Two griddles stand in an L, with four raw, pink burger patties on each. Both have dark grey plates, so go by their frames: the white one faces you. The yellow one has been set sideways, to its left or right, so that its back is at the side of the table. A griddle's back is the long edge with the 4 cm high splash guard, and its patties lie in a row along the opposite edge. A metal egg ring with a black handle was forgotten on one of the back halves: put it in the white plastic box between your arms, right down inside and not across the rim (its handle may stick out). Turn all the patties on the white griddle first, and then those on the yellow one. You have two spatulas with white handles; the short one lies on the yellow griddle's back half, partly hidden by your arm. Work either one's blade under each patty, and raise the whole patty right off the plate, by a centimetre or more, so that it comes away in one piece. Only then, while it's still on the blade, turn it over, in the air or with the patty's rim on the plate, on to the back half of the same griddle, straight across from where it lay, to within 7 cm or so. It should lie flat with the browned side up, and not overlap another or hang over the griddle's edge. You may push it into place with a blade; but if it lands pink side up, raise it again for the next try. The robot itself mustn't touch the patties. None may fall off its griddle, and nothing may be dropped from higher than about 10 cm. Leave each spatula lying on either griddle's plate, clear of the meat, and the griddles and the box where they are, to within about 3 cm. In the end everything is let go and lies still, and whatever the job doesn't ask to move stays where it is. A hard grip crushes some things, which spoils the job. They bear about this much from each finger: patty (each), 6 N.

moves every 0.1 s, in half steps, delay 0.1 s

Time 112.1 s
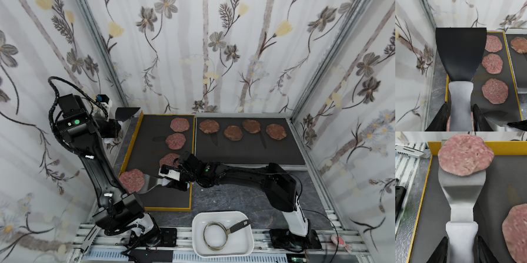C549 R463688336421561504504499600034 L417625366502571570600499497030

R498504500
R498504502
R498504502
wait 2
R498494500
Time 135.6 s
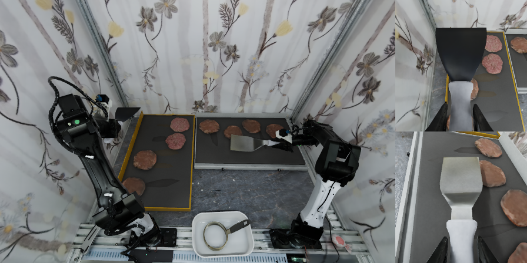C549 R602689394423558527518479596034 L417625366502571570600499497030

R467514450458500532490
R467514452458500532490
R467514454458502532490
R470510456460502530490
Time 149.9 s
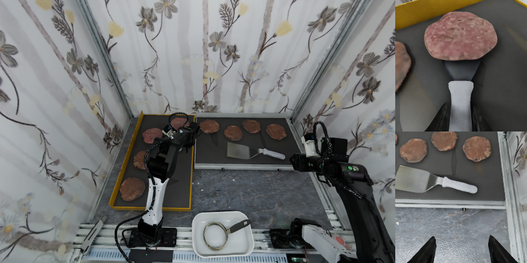C549 R608660351501577564600500499062 L458703401433563540555506583030

L585450473511558483490
L581458478511558483490
L577470476507560484490
L577478476505562484490
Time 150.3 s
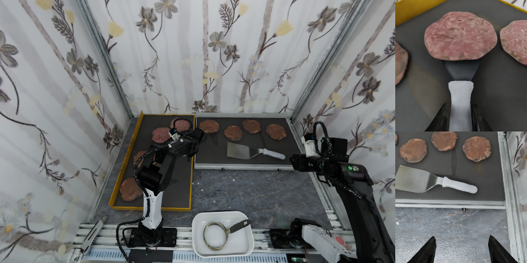C549 R608660351501577564600500499062 L468698394448564556575503566030

L579478478505562484490
L581472482507564482490
L583470486509566481490
L586468489511566479490
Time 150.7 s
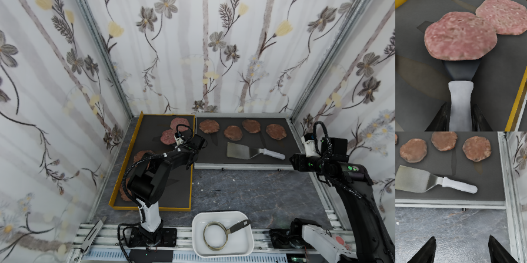C549 R608660351501577564600500499062 L475699387466568565590503544030

L588468491513566475490
L584468497514564469490
L582468500516562463490
L562476505516544455490
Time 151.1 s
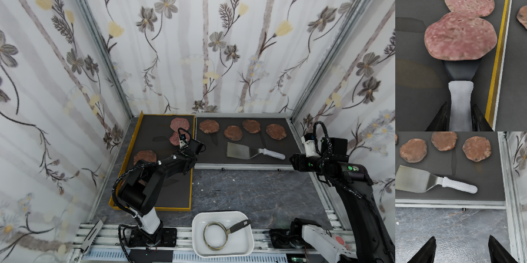C549 R608660351501577564600500499062 L481700383484571569597499524030

L541484512515528447490
L519478515513518445490
L513480509507516446490
L514480501503516450490
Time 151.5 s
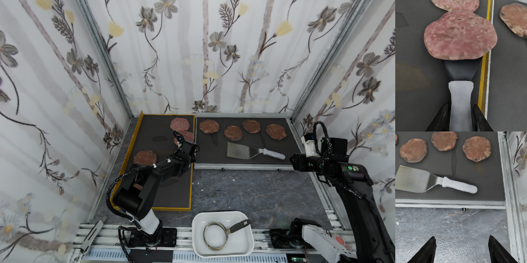C549 R608660351501577564600500499062 L481700384503570571597480516030

L518482497502514454490
L522474491501514444490
L523466489500514432490
L521456483496516418490
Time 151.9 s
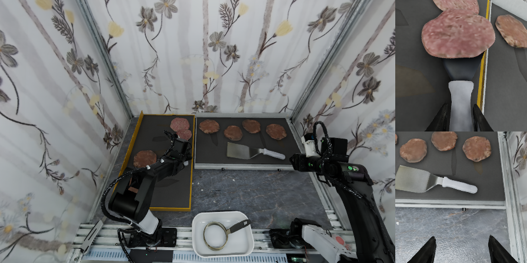C549 R608660351501577564600500499062 L479697385515568572591463516030

L523450479493516410490
L513428473487518403490
L506410470484520397490
L489386473486522393490
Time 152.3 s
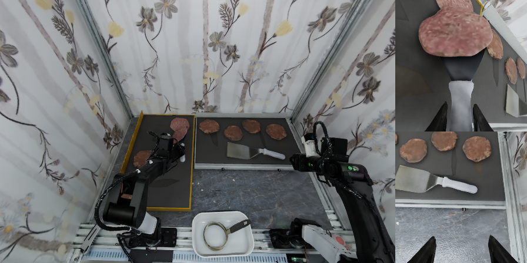C549 R608660351501577564600500499062 L475689386538560570570432521030

L475366479490522392490
L459358486495522400490
L451352491503522408490
L450366495510524427490
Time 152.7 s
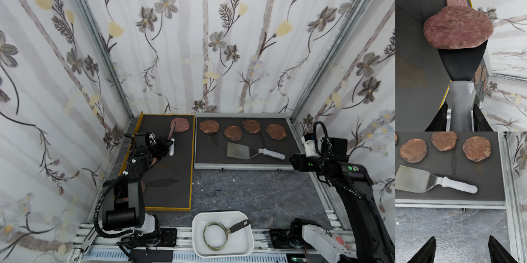C549 R608660351501577564600500499062 L460676387556545570530411533030

L448390493511526445490
L454420492510524467490
L458438492511522481490
L490450495506518498490
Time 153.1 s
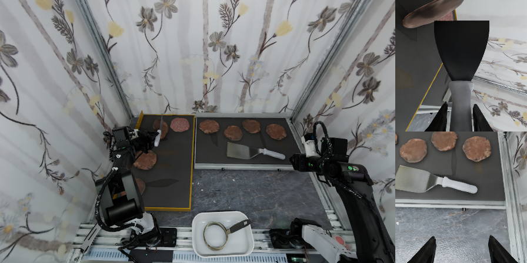C549 R608660351501577564600500499062 L445666391559535572513407535030

L516454497503514510490
L550460507498510528490
L571466516494506544490
L585466521495506552490
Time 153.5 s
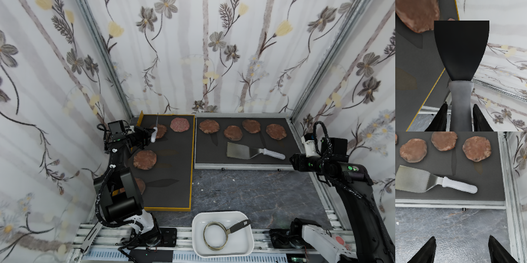C549 R608660351501577564600500499062 L447664394553549569524413543030

L583464524495502556490
L575468524497500556490
L572476526495498554490
L569498524493496554490
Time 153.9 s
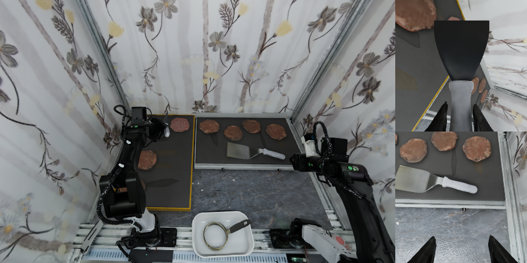C549 R608660351501577564600500499062 L462659398534567566549428549030

L569514522489494555490
L571528512487492555490
L573530508489490555490
L574544496487486557490
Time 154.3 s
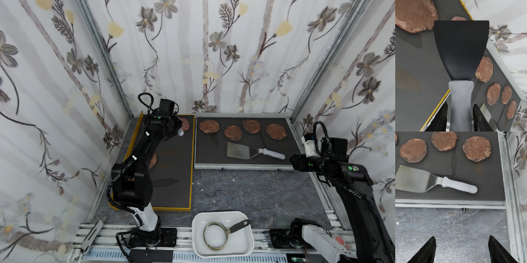C549 R608660351501577564600500499062 L475664399509580559568452555030

L575556488487484557490
L583576478485484559490
L587592471481486561490
L581588474483488551490
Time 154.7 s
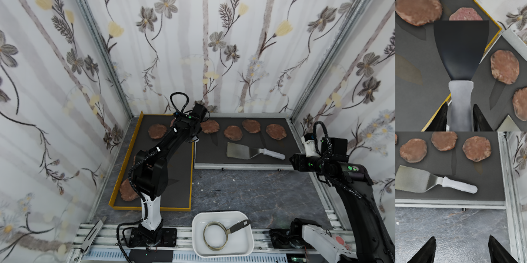C549 R608660351501577564600500499062 L492676397478583551578483560030

L569580480486490539490
L547558487491494523490
L532538498497496510490
L516518499
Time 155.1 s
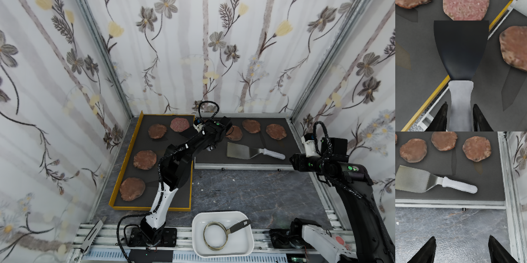C549 R608660351501577564600500499062 L504688395463580547579500561030

L508506500
L504504498
L504506496
L506508496
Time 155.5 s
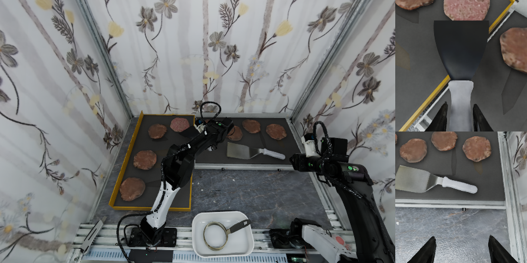C549 R608660351501577564600500499062 L504688396462579548578500562030

L506510496496500496490
L506510496496500496490
L506508496496500496490
L506508496496500496490
L506508496
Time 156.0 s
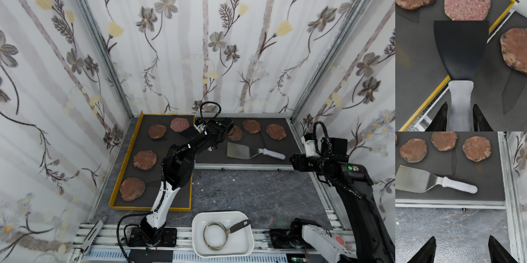C549 R608660351501577564600500499062 L504688395462579547578500563030

L506506498
L504504498
L502500500
hold
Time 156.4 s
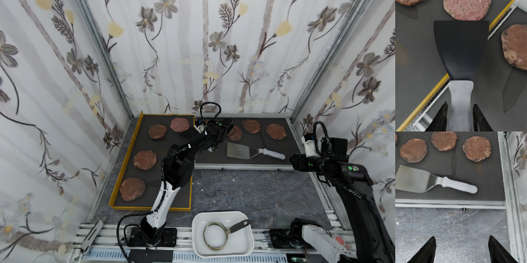C549 R608660351501577564600500499062 L505689395463581546578500563030

hold
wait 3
L502486530516494491490
L503470558533486480490
L497446596552476469490
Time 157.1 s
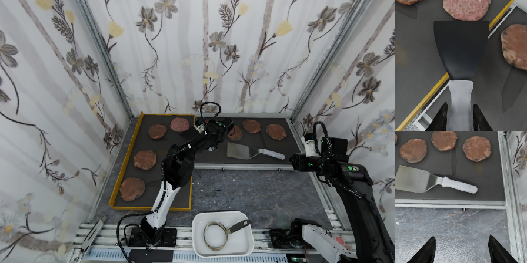C549 R608660351501577564600500499062 L505688396464580548577497563030

L481424627570466460490
L464408642578460456490
L458400646584458453490
L453408633586460455490
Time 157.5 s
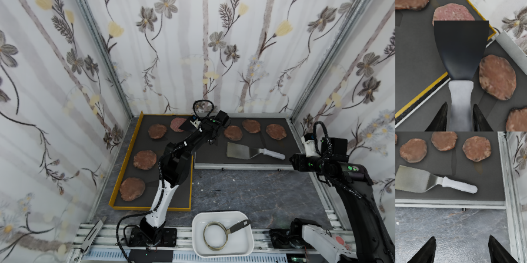C549 R608660351501577564600500499062 L502682414469571563562464570030

L450418621586462455490
L443442599580464458490
L437444588578464458490
L430446578576466460490
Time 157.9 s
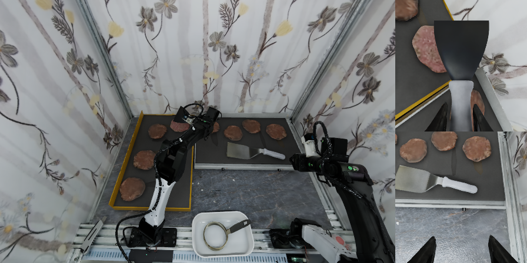C549 R608660351501577564600500499062 L493683429468556577541435564030

L426450572574466462490
L431462560562470469490
L437476549553474475490
L452488539541480482490
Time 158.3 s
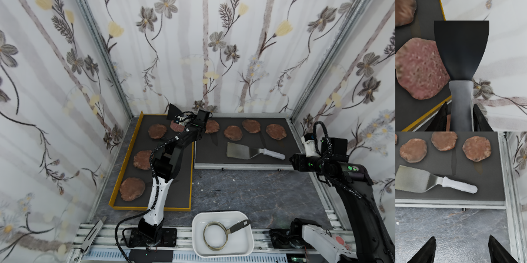C549 R608660351501577564600500499062 L483681438462540583522416550030

L461506528531484486490
L475520517522490491490
L483524511516494495490
L488526507512496497490
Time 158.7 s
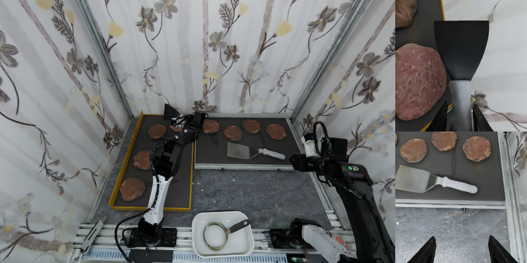C549 R608660351501577564600500499062 L479686440460536584516412545030

L488526507512496497490
L488520505510496497490
L488516505510496497490
L488508505510496497490
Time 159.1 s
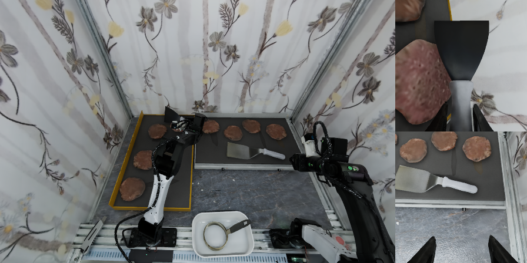C549 R608660351501577564600500499062 L479692440459536584516413546030

L490504505512496497490
L484506495510496497490
L481506485510498497490
L477508475508498500490
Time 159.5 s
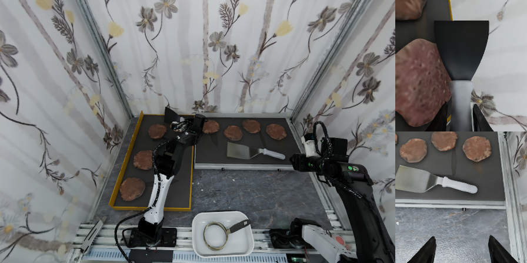C549 R608660351501577564600500499062 L479692441459533585515411542030

L472508467
L466508458
L461508454
L459506452
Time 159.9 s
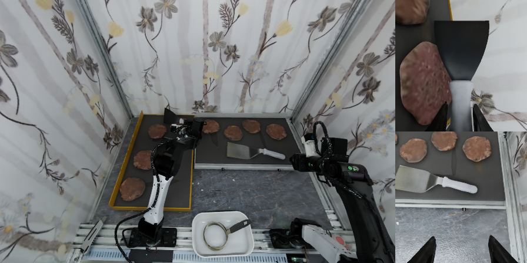C549 R608660351501577564600500499062 L478693436460531586517410540030

L459506452498496496490
L457506452498494496490
L455506452498494496490
L455506452498494498490
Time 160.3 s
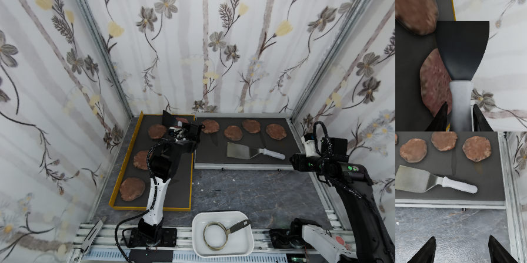C549 R608660351501577564600500499062 L476693431461531587517410540030

L453508450498494498490
L451508449496494498490
L449508449496492498490
L449510449496492500490
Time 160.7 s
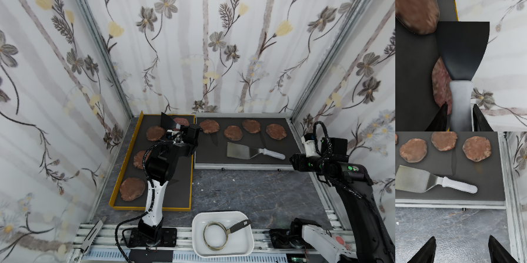C549 R608660351501577564600500499062 L473692426462531587517410540030

L447512447496492500490
L449512451496492500490
L451512455496492500490
L454516462494490500490
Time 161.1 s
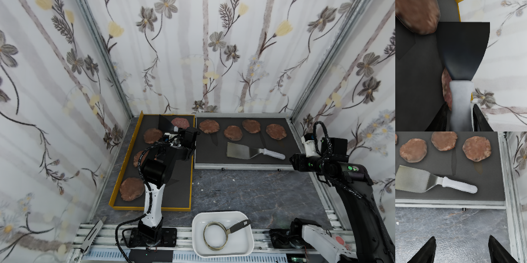C549 R608660351501577564600500499062 L470692420462531587517410540030

L458520464490490503490
L467512480488490503490
L474504493486490505490
L476486497486490505490
